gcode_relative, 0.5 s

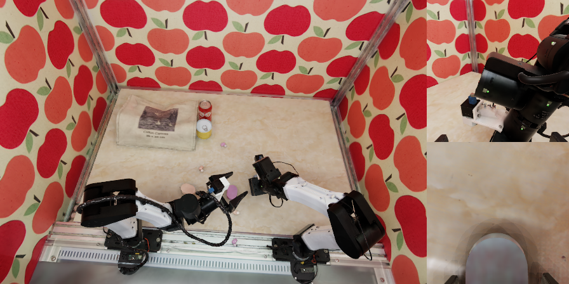R 236 -161 21, 40 11 -91, 28 -96 1, 63. L 152 -51 202, 59 -80 10, -80 -60 0, 76. Camera -182 24 974, 54 1 -84, 6 -100 2

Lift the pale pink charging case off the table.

T1 G91 G1 X-23.0 Y-9.9 Z43.8 A3.0 B-3.9 C-0.2 S63.7
T2 G91 G1 X0.9 Y32.7 Z-60.4 A27.7 B-4.0 C-0.7 S59.6
